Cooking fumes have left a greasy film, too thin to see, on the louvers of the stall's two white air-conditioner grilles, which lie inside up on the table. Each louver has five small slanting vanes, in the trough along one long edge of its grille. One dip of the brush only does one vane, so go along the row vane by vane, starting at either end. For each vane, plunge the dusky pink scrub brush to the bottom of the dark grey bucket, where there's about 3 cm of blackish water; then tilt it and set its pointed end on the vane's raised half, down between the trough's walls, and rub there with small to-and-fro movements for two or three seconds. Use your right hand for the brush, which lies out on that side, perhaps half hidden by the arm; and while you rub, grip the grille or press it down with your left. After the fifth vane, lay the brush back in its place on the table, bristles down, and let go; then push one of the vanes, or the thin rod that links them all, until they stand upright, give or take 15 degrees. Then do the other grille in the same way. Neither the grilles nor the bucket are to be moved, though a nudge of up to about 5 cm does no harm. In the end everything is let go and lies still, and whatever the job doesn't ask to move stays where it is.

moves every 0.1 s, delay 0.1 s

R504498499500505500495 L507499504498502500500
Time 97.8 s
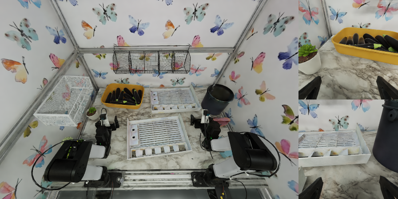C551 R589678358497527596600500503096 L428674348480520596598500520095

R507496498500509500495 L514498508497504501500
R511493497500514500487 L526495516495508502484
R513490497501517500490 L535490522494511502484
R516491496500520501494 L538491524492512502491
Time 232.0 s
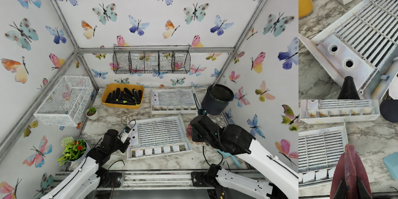C551 R566641314504583556600497497017 L468684315544569557579500438000

R516477533504496503490 L496506496497500502500
R515477535505496503490 L496506496497500502500
R513477537505496503490 L497506496497499502500
R513476538506496504490 L497506496497500502500
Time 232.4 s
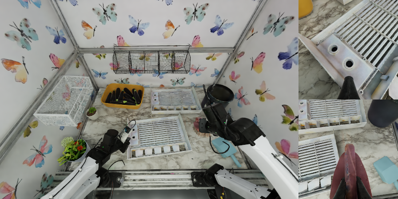C551 R576637322509582556599496490017 L468684315544569557579500438000

R514474539507496504490 L496506496497500502500
R515474540508496504490 L497506496497500502500
R515473541509497504490 L497506496497499502500
R515473543510497504490 L497506496497500502500
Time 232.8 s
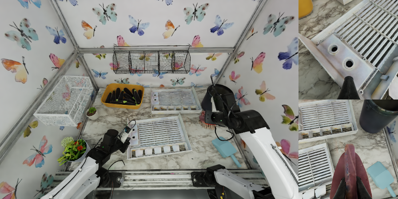C551 R585633332513582556599495484017 L468684315544569557579500438000

R516472544510497504490 L496506496497500502500
R518471545510497503490 L496506496497500502500
R519470545511498503490 L497506496497499502500
R519470545511498503490 L497506496497500502500
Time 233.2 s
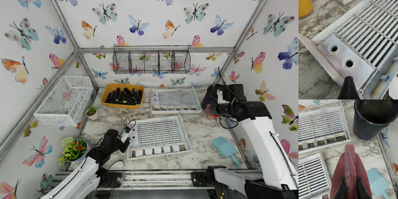C551 R593630340516581557598495479017 L468684315544569557579500438000

R520471545512498503490 L496506496497499502500
R521472545512498502490 L496506496497500502500
R522473546512498502490 L496506496497499502500
R523475547511498502490 L497506496497499502500
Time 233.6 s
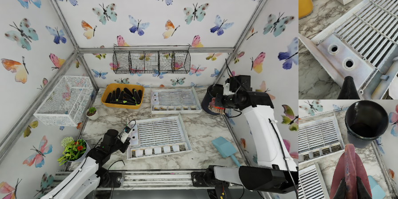C551 R603626352520579558596496473017 L468684315544569557579500438000

R524477548511498502490 L496506496497499502500
R525478547511498501490 L496506496497500502500
R525480547511497501490 L496506496497500502500
R525481547512497501490 L496506496497500502500
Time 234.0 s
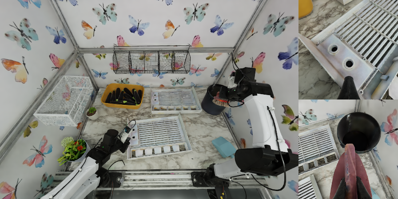C551 R612625362522578558595496469017 L468684315544569557579500438000

R526482547512496501490 L497506496497499502500
R526486547511496501490 L497506496497499502500
R526489548510496501490 L496506496497499502500
R525491547509496501490 L496506496497500502500
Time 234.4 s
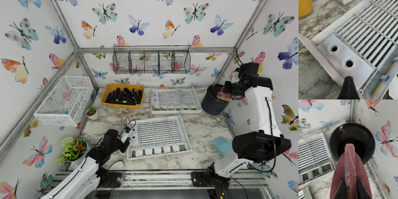C551 R622626372525578558594496465017 L468684315544569557579500438000

R521501544507496502490 L497506496497500502500
R517509539504496503490 L497506496497500502500
R514517534501496504490 L496506496497499502500
R509523529499495505490 L497506496497500502500
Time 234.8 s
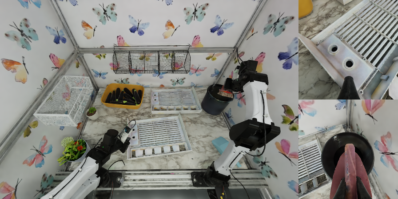C551 R630631383526578556593496463017 L468684315544569557579500438000

R505528524498495506490 L496506496497499502500
R502532519496495507490 L496506496497499502500
R500522517498495506490 L496506496497499502500
R500523517499495506490 L497506496497500502500
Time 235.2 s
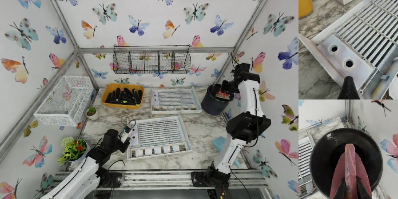C551 R633643388523584548593495463017 L468684315544569557579500438000

R500525516499495506490 L497506496497500502500
R500531517499495506490 L496506496497500502500
R500527516499495506490 L496506496497499502500
R500532515498496506490 L497506496497499502500
